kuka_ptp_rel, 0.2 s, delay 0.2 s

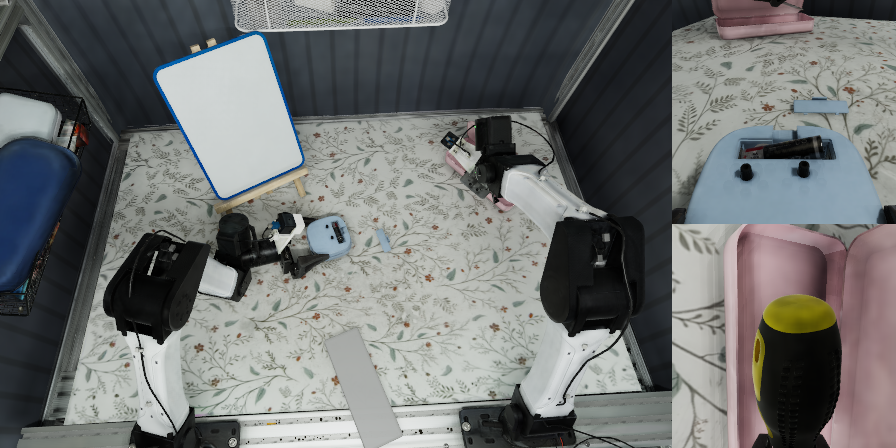R joints 1 119 86 -22 18 -47, 519 -340 76, 55 -29 -78, 50 -64 59, 16. L joints -16 128 48 59 57 18, 387 51 37, 28 -94 -18, -96 -28 1, 87. Camera 19 10 836, 45 0 -89, -5 -100 -2

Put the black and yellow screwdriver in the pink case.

R: PTP_REL {A1 0.03, A2 4.29, A3 5.91, A4 -4.16, A5 1.28, A6 1.35}
R: GRIP(0.0)
L: GRIP(77.3)
